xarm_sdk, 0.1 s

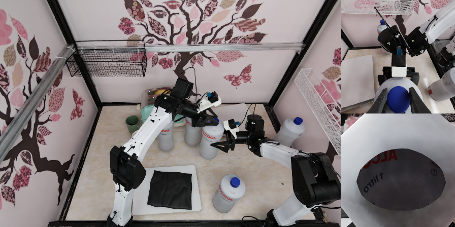R 338 -91 215, 10 99 -12, 99 -10 -1, 76. L 339 -80 340, -7 -90 -44, -100 7 2, 30. Camera -128 87 918, 66 1 -75, -1 -100 -2
right.set_servo_cartesian([338.0, -91.5, 214.7, -177.2, -83.3, 81.4])
right.set_gripper_position(685)
left.set_servo_cartesian([339.0, -79.7, 339.8, 176.8, -64.1, -90.9])
left.set_gripper_position(272)

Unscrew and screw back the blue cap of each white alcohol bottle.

right.set_servo_cartesian([331.2, -91.1, 216.3, -162.7, -83.9, 69.0])
right.set_gripper_position(325)
left.set_servo_cartesian([335.2, -82.7, 343.9, 179.0, -65.1, -94.3])
left.set_gripper_position(0)
